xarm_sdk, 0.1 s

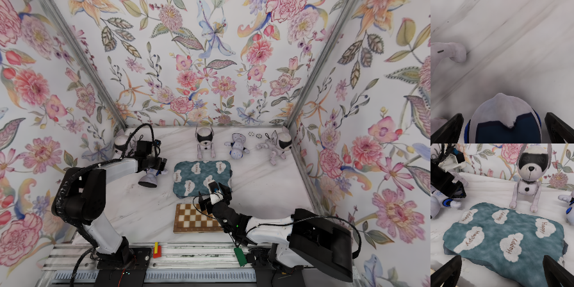R 244 -35 116, 87 41 -29, 43 -90 1, 96. L 445 277 47, 59 4 -81, -20 -96 -19, 96. Camera -52 -59 796, 64 0 -77, 0 -100 0
right.set_servo_cartesian([243.6, -34.9, 115.9, 178.1, -73.0, 27.1])
right.set_gripper_position(842)
left.set_servo_cartesian([445.2, 276.7, 47.1, -166.7, -33.7, -19.3])
left.set_gripper_position(841)

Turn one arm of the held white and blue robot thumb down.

right.set_servo_cartesian([243.5, -34.8, 115.7, 178.0, -73.0, 27.3])
right.set_gripper_position(850)
left.set_servo_cartesian([448.9, 277.8, 50.7, -168.7, -31.8, -13.1])
left.set_gripper_position(849)
